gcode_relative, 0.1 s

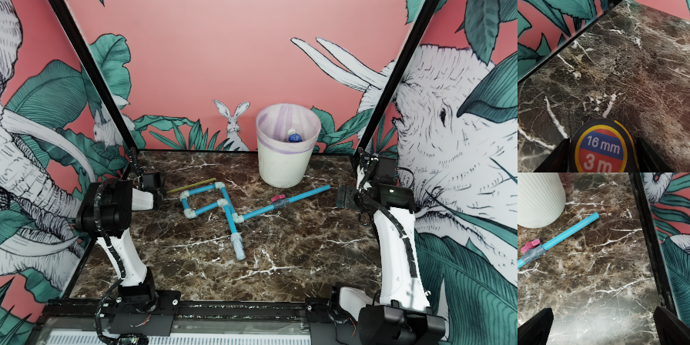R 263 -340 264, 55 -8 -83, -14 -99 0, 92. L 414 431 40, 60 50 -63, 63 -77 -1, 59. Camera -175 -42 882, 65 1 -76, 4 -100 2

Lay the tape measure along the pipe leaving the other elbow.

T1 G91 G1 X0.0 Y0.0 Z0.0 A0.0 B0.0 C0.0 S92.6
T2 G91 G1 X0.1 Y0.3 Z0.3 A0.0 B0.0 C0.0 S44.9
